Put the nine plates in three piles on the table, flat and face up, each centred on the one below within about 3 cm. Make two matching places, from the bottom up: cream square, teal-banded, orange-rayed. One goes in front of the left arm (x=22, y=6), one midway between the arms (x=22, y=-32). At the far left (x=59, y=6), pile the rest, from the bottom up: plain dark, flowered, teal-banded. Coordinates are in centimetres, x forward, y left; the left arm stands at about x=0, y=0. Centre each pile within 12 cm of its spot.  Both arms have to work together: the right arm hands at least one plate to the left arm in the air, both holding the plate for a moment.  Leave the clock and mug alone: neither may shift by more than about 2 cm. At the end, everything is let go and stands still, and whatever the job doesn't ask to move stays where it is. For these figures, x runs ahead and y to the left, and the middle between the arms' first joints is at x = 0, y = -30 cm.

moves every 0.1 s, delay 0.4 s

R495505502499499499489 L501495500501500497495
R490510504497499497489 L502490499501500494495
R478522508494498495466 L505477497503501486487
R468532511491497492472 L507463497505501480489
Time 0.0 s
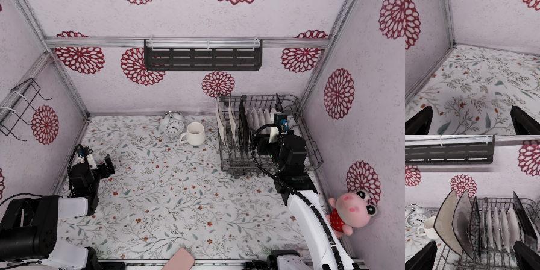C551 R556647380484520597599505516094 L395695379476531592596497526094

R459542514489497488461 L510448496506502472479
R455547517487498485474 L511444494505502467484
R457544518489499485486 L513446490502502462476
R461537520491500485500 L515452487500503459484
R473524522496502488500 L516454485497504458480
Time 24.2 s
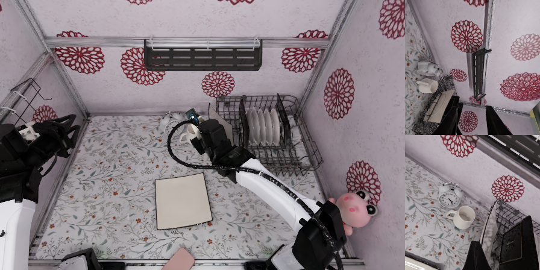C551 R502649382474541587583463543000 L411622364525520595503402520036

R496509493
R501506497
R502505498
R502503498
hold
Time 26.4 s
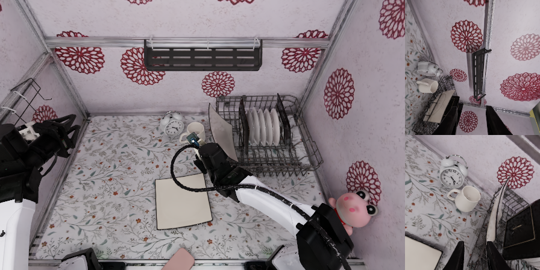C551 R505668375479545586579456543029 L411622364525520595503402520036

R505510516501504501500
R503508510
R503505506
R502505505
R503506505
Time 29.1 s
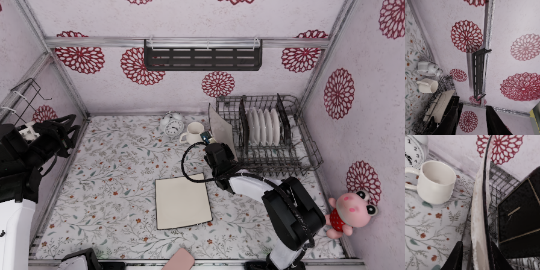C551 R519688391502544590586453521032 L411622364525520595503402520036

hold
hold
hold
hold
hold
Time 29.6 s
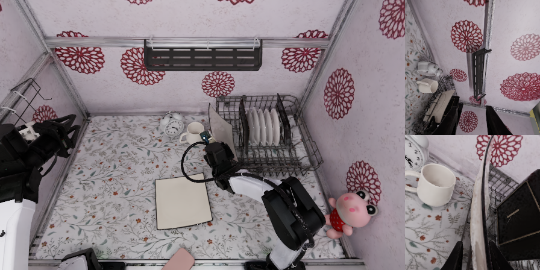C551 R519687392502543590585453521032 L411622364525520595503402520036

R499501499499499501468
R499501499500499501468
R499501499500499500488
R500501499500499500494
R500501499500499500494
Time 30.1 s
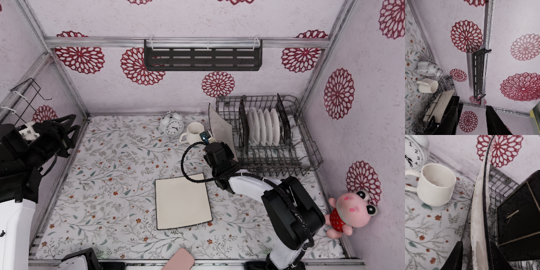C551 R519687392502543590585452521022 L411622364525520595503402520036

R500501499500500500494
R497493499
R494486498
R489474497
R486461495
R482448491
R479436487
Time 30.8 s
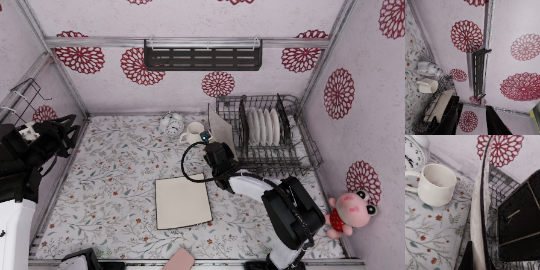C551 R519687392501543590585453522007 L411622364525520595503402520036

R477422481505499503494
R475410478507498506494
R470398472510498508494
R469392466511498508494
R460410460514492504494
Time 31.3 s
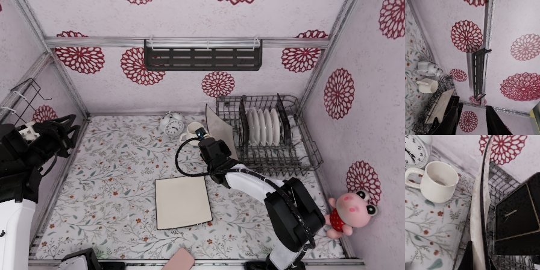C551 R516683389506550586582449525007 L411622364525520595503402520036

R456431456516487500494
R457457458517482495494
R457472463518480492494
R456480469520478492494
R450478473522476495494
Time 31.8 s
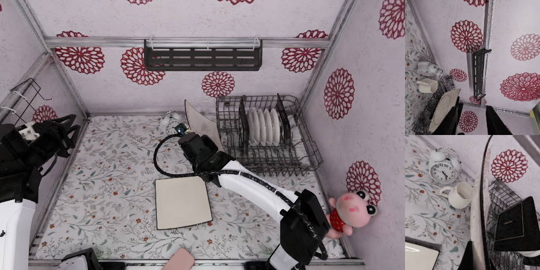C551 R498663376493552585576448538007 L411622364525520595503402520036

R443474478524475499494
R436473479524473502494
R431477481524472502494
R430481481523471502494
R429482483524470503494
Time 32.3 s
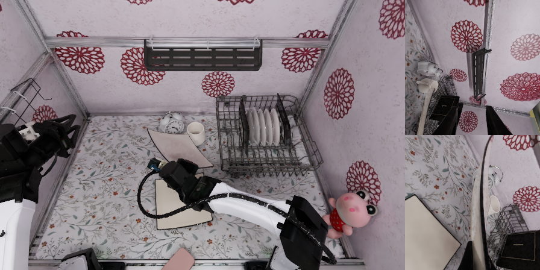C551 R480673358473552581543432559007 L411622364525520595503402520036

R428480483525470505494
R427477483525469506494
R426475482526468508494
R423472481526467510494
R419466482526467513494
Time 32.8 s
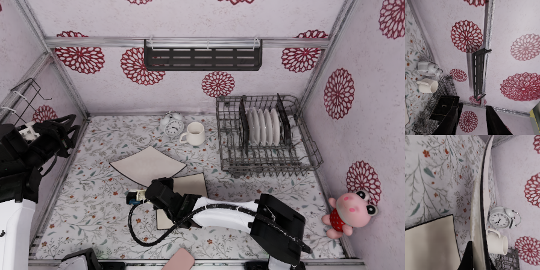C551 R458687347449550570503420560007 L411622364525520595503402520036

R419461483526468516494
R422461483525469518494
R436469483521474517494
R448476486517479517494
R464477490512486515494
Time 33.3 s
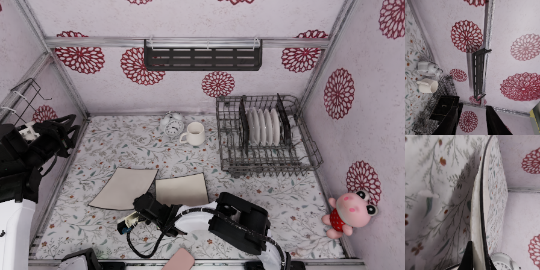C551 R438706339432552551466415541007 L411622364525520595503402520036

R473478493509491514494
R480474494506494512494
R483472495504496511494
R485471496503497510494
R485471496503497510494
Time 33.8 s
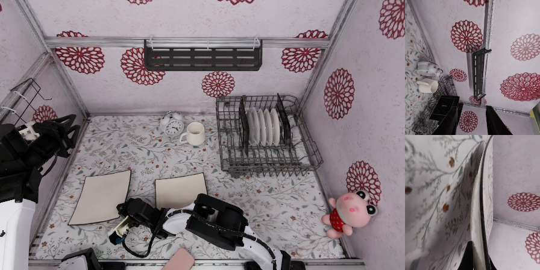C551 R423712335418542539462409518007 L411622364525520595503402520036

R485470496503497510494
R485471496503497510494
R486471496503497510494
R487471497503498510494
R490472500502499510494
R492473505502501509494
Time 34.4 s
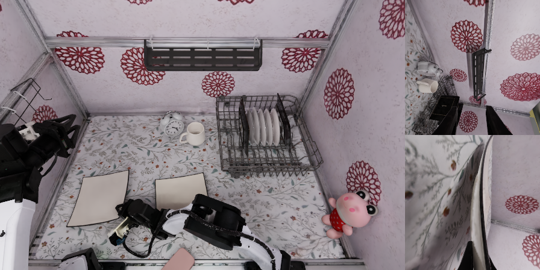C551 R421713335416539538463408515007 L411622364525520595503402520036

R494475507502502509494
R496478506502502507494
R498483505502502506494
R499489504501502503494
R500493503
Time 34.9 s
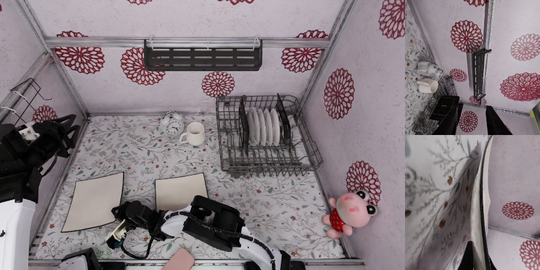C551 R419711332414537534465407513007 L411622364525520595503402520036

R501495503
R501496502
R501496502
R501496501
R501496501
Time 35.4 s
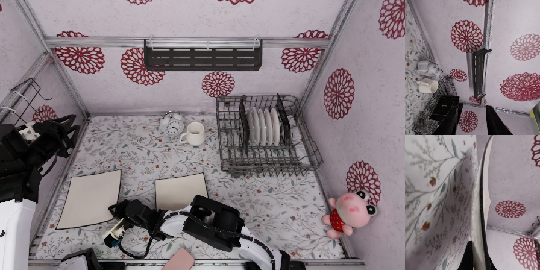C551 R417707332412532535470405511007 L411622364525520595503402520036

R501497500
R500496500
R501497500
R501497500
R500497500
R500497500
R500497500
R500498500
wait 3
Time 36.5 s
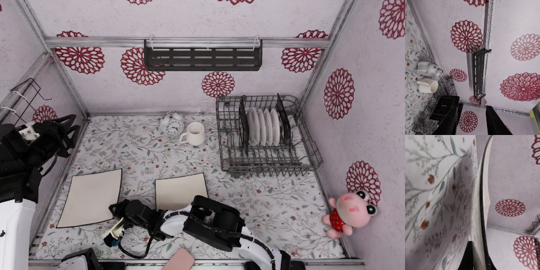C551 R417707333412532536470405512007 L411622364525520595503402520036

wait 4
R500507501
R500514502
R500524503
R500534503
R501538503
R501543502
R502540501
R502532501
R502525501499500499514
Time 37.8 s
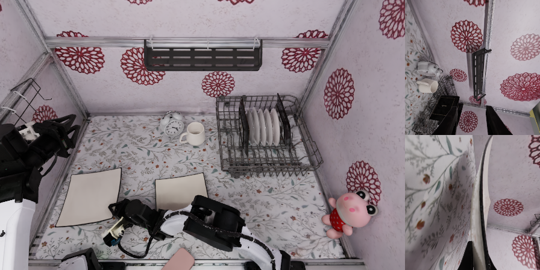C551 R417706333412531536472405511007 L411622364525520595503402520036

R501522501500500500512
R502524500499500499509
R507541499497500492500
R509548498496500489500
R509548498496500488500
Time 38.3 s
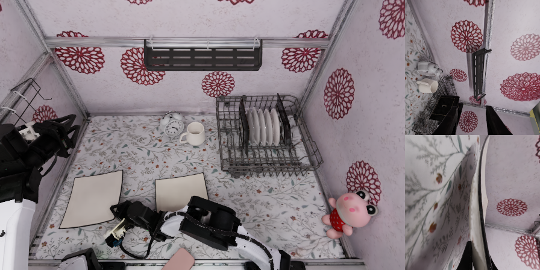C551 R416709334411527537475404510014 L411622364525520595503402520036

R509540498496500489500
R508529498497500491500
R506518498498500494500
R505512498499499496500
R504510498499499496500
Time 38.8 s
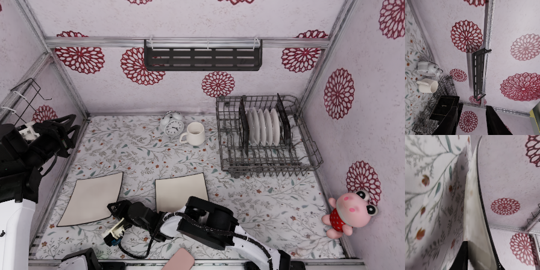C551 R416711334410525537478403510019 L411622364525520595503402520036

R503508498
R501504499
hold
hold
hold
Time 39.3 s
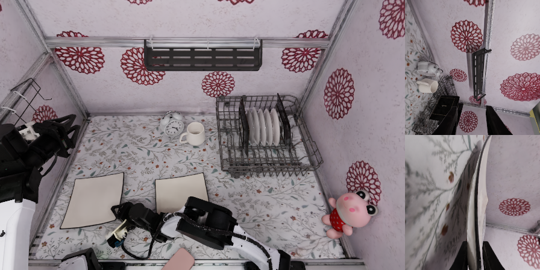C551 R417716334412530537472405512019 L411622364525520595503402520036

hold
R502501498499500498500
R504503496498500495500
R507505495496500491500
R509503495495500488500
R515503492494500485500
R520501490493500485500
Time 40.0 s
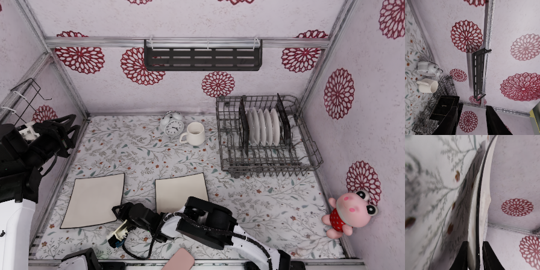C551 R418717334413533537470405512019 L411622364525520595503402520036

R527498487494500488500
R532499484495500491500
R531493484496500493500
R527485486496500496500
R522469493495503499500
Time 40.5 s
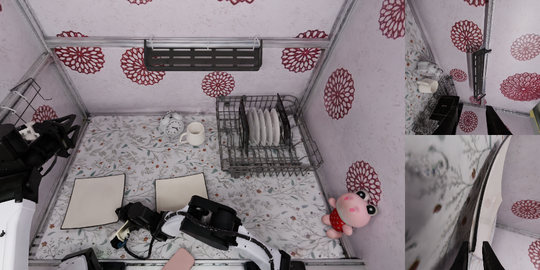C551 R422718333417544535459410516019 L411622364525520595503402520036

R520460499493505501500
R530455510488512503500
R542456521484518504500
R555464530479524505500
R560470534476527506500
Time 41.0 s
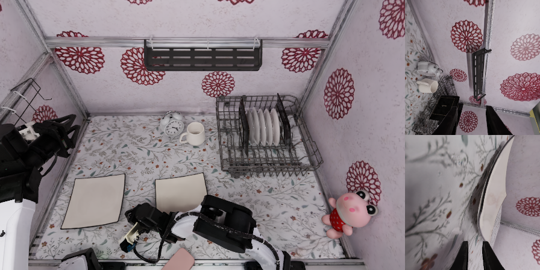C551 R432714329420549534455413519019 L411622364525520595503402520036

R563476534474529507505
R563480533473530508505
R564482533473530509505
R565484532473530509500
R566486532473531510500
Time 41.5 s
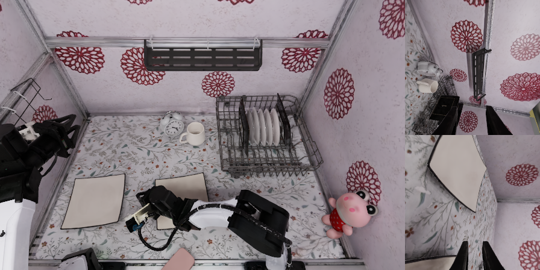C551 R448694340423546544473414542020 L411622364525520595503402520036

R565487530474531511500
R565489528474530512500
R565489527474530512500
R564487526474530513500
R561482525475529515500
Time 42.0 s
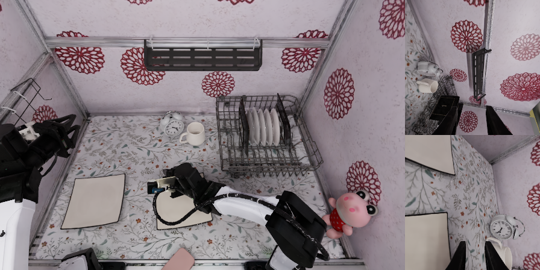C551 R471681357435548559508427568025 L411622364525520595503402520036

R558478525477529517500
R558477524477529518500
R558479522477529518500
R558480521478529518500
R558483521478529519500
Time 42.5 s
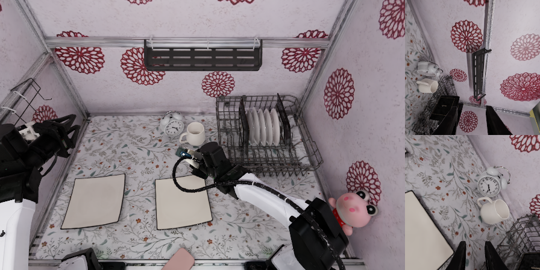C551 R494676370451554568545448573025 L411622364525520595503402520036

R557488521477528519500
R556495523476528519500
R554500523476528520500
R549505523477527519500
R545508523478526519500
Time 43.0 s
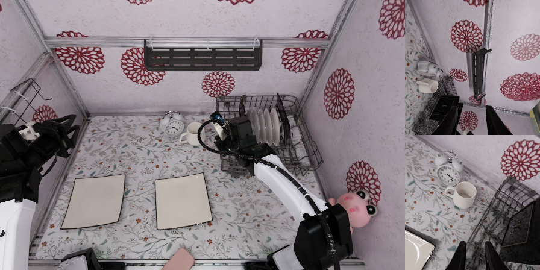C551 R519663385467558575580476555025 L411622364525520595503402520036

R533515522481522517500
R524521521484518514500
R510524513487511510500
R502522508490506507500
R499513501493503504500
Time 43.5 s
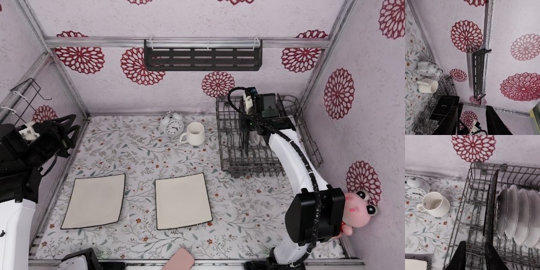C551 R543658401480565573597505522025 L411622364525520595503402520036

R498505498496502503500
R499501496497501502500
R499501496497501501500
R499500496497501501500
R499501496497501501500
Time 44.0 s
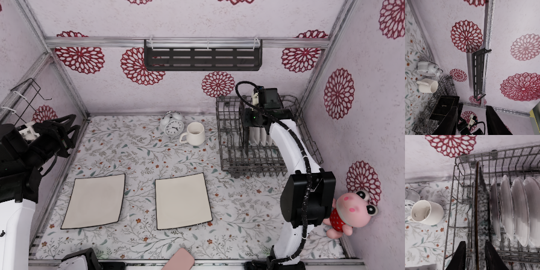C551 R549665409483571568598517506025 L411622364525520595503402520036

R499501496
R499502497
R499502497
R499502499
R499502500
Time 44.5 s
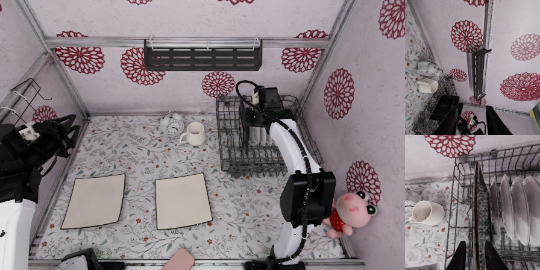C551 R549664409483572568598519504025 L411622364525520595503402520036

R499502500
hold
hold
hold
R498507506
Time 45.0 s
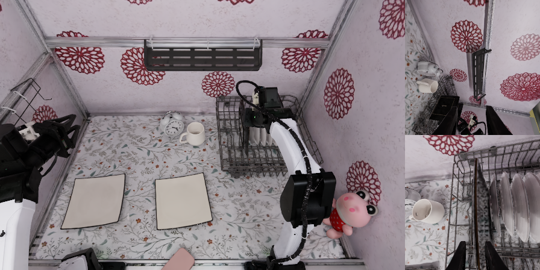C551 R549665408484573566598519503025 L411622364525520595503402520036

R495515512500499501500
R494523520
R492527526
R492521525
R492513522504500501500
R494500515505500501500
R496492510506500501500
R497491507505500500500
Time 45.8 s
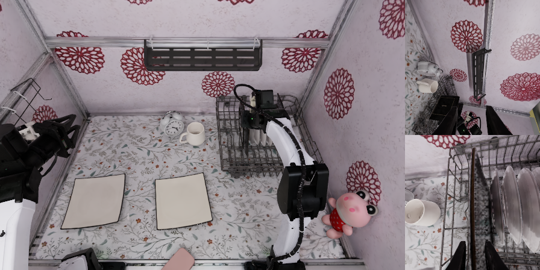C551 R548674413483576563598519502025 L411622364525520595503402520036

R497492505504500500500
R498493504503500500500
R498494503
R498495503
R499496502
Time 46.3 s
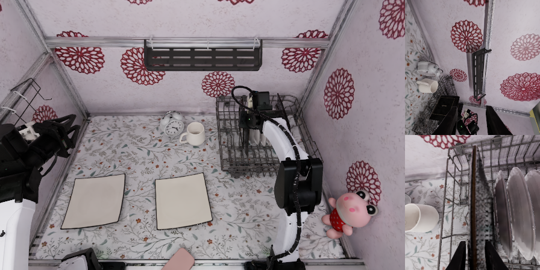C551 R547678416483575564598520503025 L411622364525520595503402520036

R500497501
R501498500
R501498500
hold
hold
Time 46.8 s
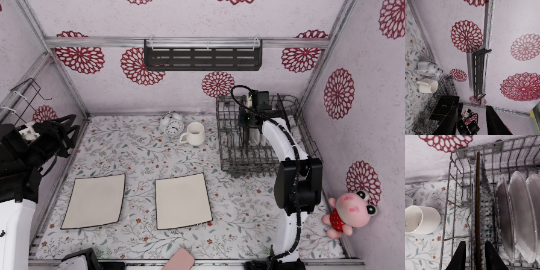C551 R546676417482573566598520504025 L411622364525520595503402520036

R501499499500500500476
R501498499500500500476
R499490497502500500491
R492483493503498502493
R490470488506497502493
R488457483509497503493
R486442475513496503493
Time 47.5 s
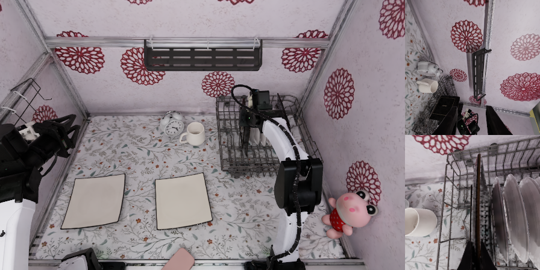C551 R548676418485573567598518502008 L411622364525520595503402520036

R483427471518495503493
R480410469523495504493
R480398470527495504493
R478391466529493503493
R479392461529492500493
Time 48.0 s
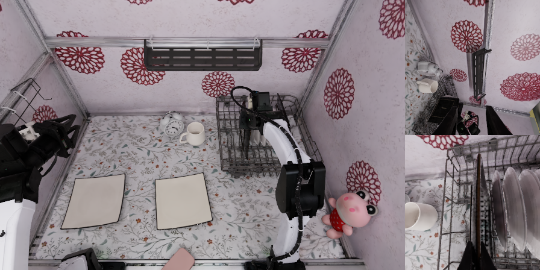C551 R547675412486574565598517502008 L411622364525520595503402520036

R476414459531485493493
R474436460533478486493
R473459465535473481493
R472467473538471480493
R469464478542469480493
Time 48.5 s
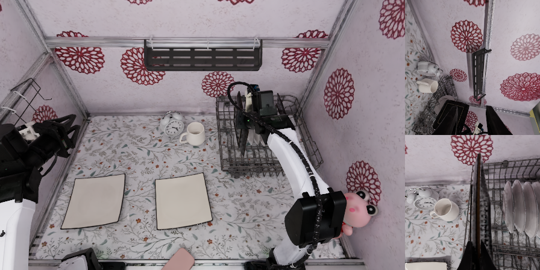C551 R539653399479565574598518511008 L411622364525520595503402520036

R466455479547467482493
R463447479551465484493 L504504499499504501500
R462443478553464485493 L509507497498507501500
R462443478554464486493 L519516494497516503500
R461446476554465487493 L528525491495523504500
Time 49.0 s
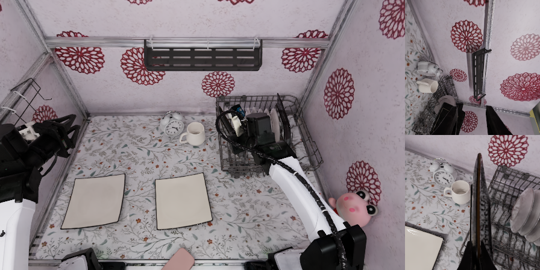C551 R529657379466559573587492548008 L411622364525520595503402520036

R462449474554465488493 L538536488493531505500
R462451471555465488493 L545543485491537505500
R462451470555464489493 L550546481492541505500
R462451469556464491493 L554546478493544504500
R463451470555465493493 L554544475495543502500
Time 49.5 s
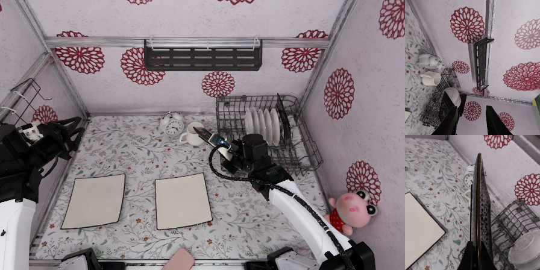C551 R517662367445547568554458573008 L415624363537521590509402520036

R465452469555466495493 L552541474496542501500
R469451473551470497493 L544534475497536500500
R473450477548474500493 L538528477498531499500
R480448484542479504493 L528517480499523498500
R484448489537484507493 L521509483501517497500
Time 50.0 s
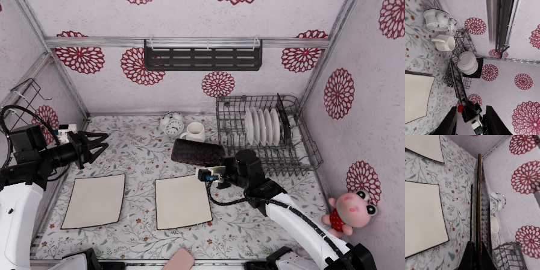C551 R505668354426541553510428569008 L431640359572532562524405521036

R489448494531489509493 L513501487501511497500
R491448497527492510493 L509498490500507497500
R493448499525493511493 L507499492499505497500
R493448500524494511493 L506498494498504497500
R493448500523495512493 L506499494498504497500
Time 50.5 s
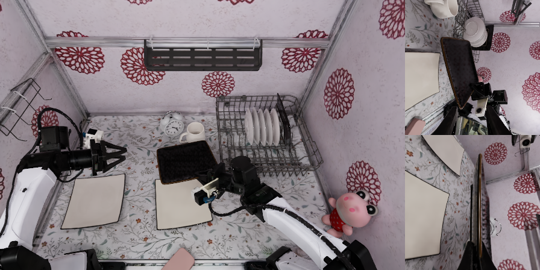C551 R498670347417538542486415551008 L441650354586534538530406516036

R494449500522495512493 L506499494498504497500
R494450500521496512493 L505498495498503498500
R495456501519497510493 L503498497
R495466503515498508493 L502498498
R496476505511500506493
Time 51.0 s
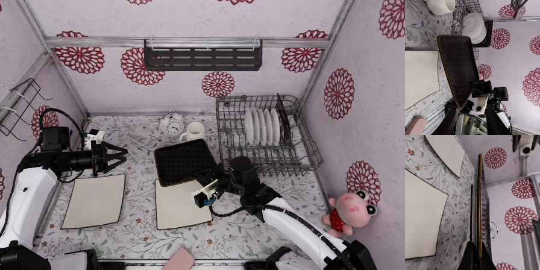C551 R497669346416536540484412544008 L443650353588533535530406513036

R497483506507501505493
R498486506505501504493
R499490505504501503493
R499494504
R500498503
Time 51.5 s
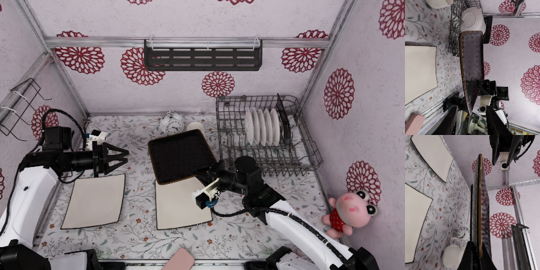C551 R496660345412525541488406532008 L444650351589532532529405514036

R500500503
R500502502
R500503502
R501502502
hold
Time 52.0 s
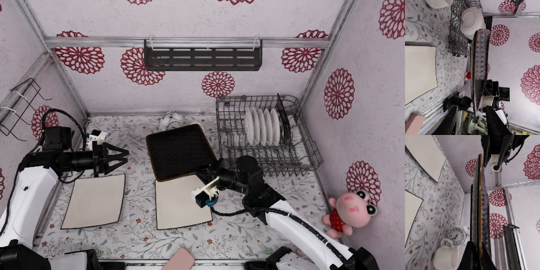C551 R496657346411519542491404527008 L444650351589532532529405514036

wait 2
L505502501
L510504501
L521509502
L529515503498498501500
L533517507498497501500
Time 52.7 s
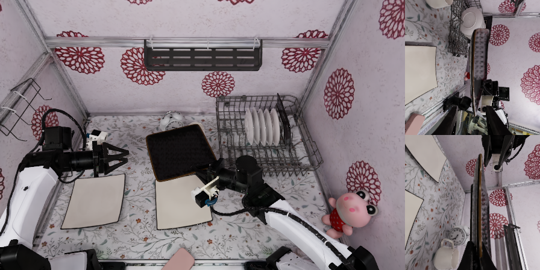C551 R496657346411520542491404527008 L444650351589532532529405514036

L532515513499495501500
L528513518501494500500
L525511521502493500500
L519509521502493500500
L514509520502493500500
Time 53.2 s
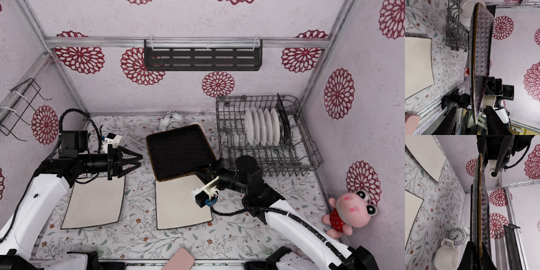C551 R496657346411520542491404527008 L454653349591533527530406515036

L507509516501494501500
L501509512501495501500
L498508510500496501500
L498508508500496501500
L498508507500496501464
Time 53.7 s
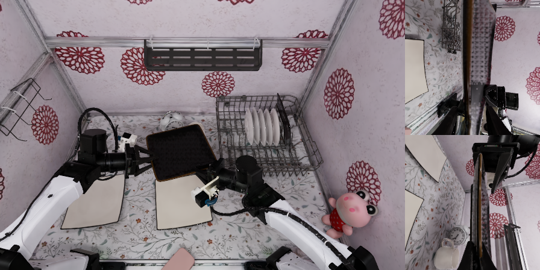C551 R496657346411520542491404527008 L466656353590532528529406515036

L498508506500497501464
L498506504500498501485
L499504503501499501493
L499504503501499501493
L499503502501499501493
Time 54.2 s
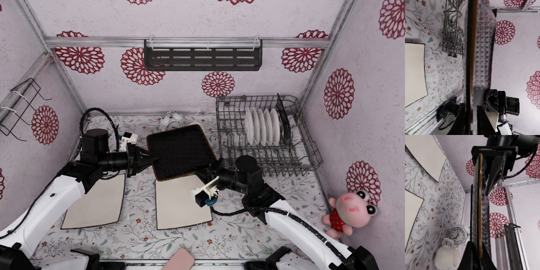C551 R496657347412520542492404528008 L466657355589533531529406516011

L499502502
L499501502
L499501502
L499501501
L499501501
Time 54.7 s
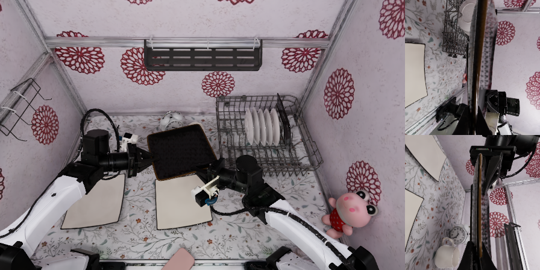C551 R496657347412520542492404528008 L467657355589532531528406516008

L499501501
L499501501
L499501501
L499501501
L499501501
hold
L499501501
hold
R499500499500500500533
R499500499500500500533
R500501499499500500524
R500504499 L501496499
R500504499 L501495499
R500504499 L501495499
R507502496 L501495499
R514501493 L501496499
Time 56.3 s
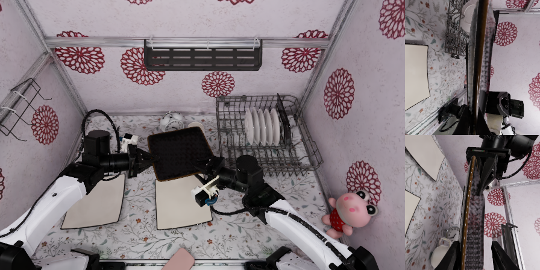C551 R496656347412519543492404525040 L466659355589534532530406516007

R524499488 L501496500
R531498485 L500496500
R535498484497502500500 L500497501
R536500484496504500500 L499498501
R541503484488509502500 L494498504501498499493
R544521483475513502500 L492490505502498494493
R548537500461519504494 L480485514505493490493
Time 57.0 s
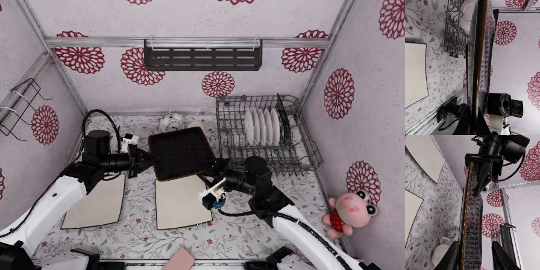C551 R501652343410517541493403525041 L467659355589533531530406517007

R550545516453524507494 L470484523507488488493
R549551535449527510494 L457484533508482487493
R549557545446528512500 L449480540511479486493
R548558550447529514500 L445478544513477486493
R550556552448530516500 L444478546514476486493
